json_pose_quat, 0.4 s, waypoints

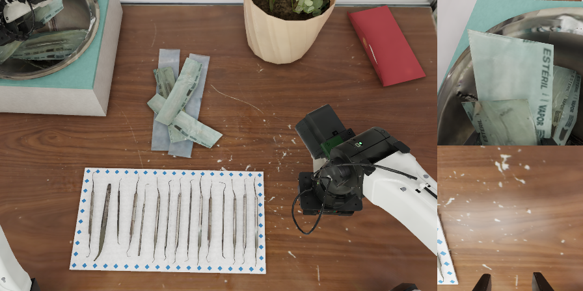R 205 -198 88, -1 0 -100, -3 -100 0, 35. L 588 363 163, 61 -42 -68, -80 -35 -50, 47. Camera -2 -1 850, 40 -1 -92, -1 -100 1
{"right": {"position": [0.205, -0.198, 0.088], "rotation": [0.002, -1.000, 0.014, 0.005], "gripper": 0.035}, "left": {"position": [0.588, 0.363, 0.163], "rotation": [0.027, -0.717, 0.570, -0.400], "gripper": 0.047}}

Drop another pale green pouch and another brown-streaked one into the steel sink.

{"right": {"gripper": 0.036}, "left": {"position": [0.588, 0.363, 0.168], "rotation": [0.032, -0.714, 0.571, -0.404], "gripper": 0.003}}
